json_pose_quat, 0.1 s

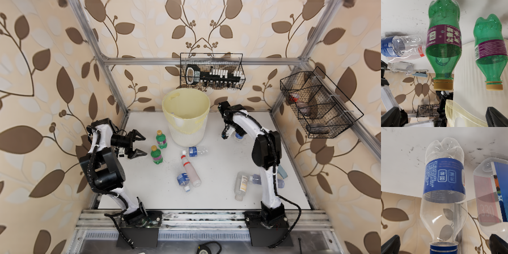R 473 -246 143, 33 -58 -75, 87 49 0, 93. L 307 307 190, 18 -73 -66, 97 24 0, 92. Camera -132 56 891, 63 1 -78, 0 -100 -1
{"right": {"position": [0.473, -0.246, 0.143], "rotation": [0.307, 0.470, 0.808, -0.181], "gripper": 0.093}, "left": {"position": [0.307, 0.307, 0.190], "rotation": [0.324, 0.560, 0.718, -0.256], "gripper": 0.092}}

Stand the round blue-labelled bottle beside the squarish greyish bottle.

{"right": {"position": [0.456, -0.233, 0.193], "rotation": [0.293, 0.472, 0.811, -0.185]}, "left": {"rotation": [0.324, 0.559, 0.718, -0.257], "gripper": 0.093}}
